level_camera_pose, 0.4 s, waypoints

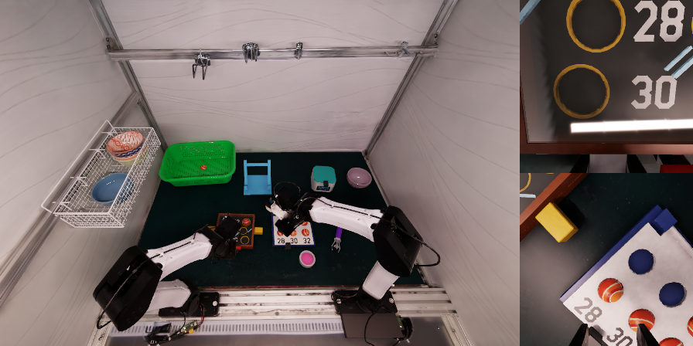R 90 786 383, -20 96 19, 68 0 73, 37. L -146 851 312, 0 97 25, 100 1 -3, 22. Camera 874, -1 76 65, 100 1 0
R522696346480596519568500573037 L464713328500597525600501497022

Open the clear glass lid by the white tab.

R523696346480596519568500573037 L462701328498598521600503495020
